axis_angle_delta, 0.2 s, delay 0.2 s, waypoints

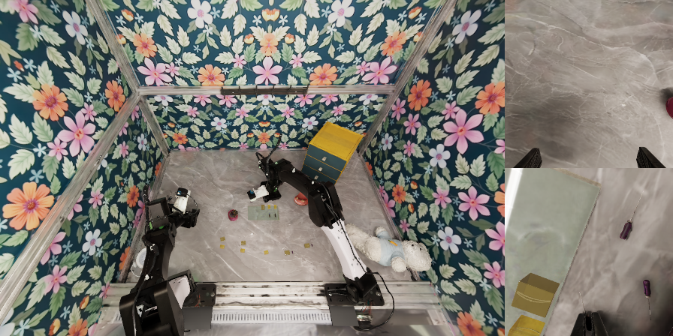R 400 0 15, -10 23 -97, 93 36 -1, 4. L 294 329 125, 73 -20 -65, -26 -97 1, 70. Camera -113 62 906, 63 0 -78, 0 -100 -1

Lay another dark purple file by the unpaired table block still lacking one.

right position: 0.0 0.0 0.4; rotation: -0.64 0.67 -0.38 0.4; gripper: 0.0
left position: 0.0 -2.0 -1.0; rotation: 0.01 0.18 -0.98 11.9; gripper: 7.0
